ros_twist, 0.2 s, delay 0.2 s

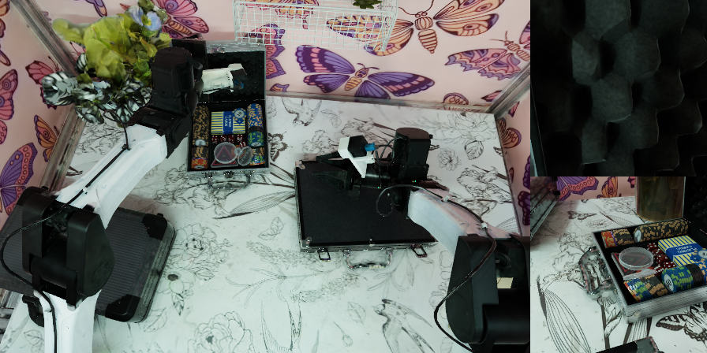R 480 -98 114, 15 97 -18, 99 -15 -2, 36. L 677 185 207, 96 0 -29, -29 -1 -96, 94. Camera 141 -17 775, 42 5 -91, 10 -100 -1

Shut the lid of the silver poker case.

right_twist: {linear: {x: 0.000, y: 0.000, z: 0.000}, angular: {x: 0.00, y: 0.00, z: 0.00}}
right_gripper: {position: 0.034}
left_twist: {linear: {x: -0.074, y: -0.015, z: -0.004}, angular: {x: -0.01, y: 0.00, z: 0.01}}
left_gripper: {position: 0.094}
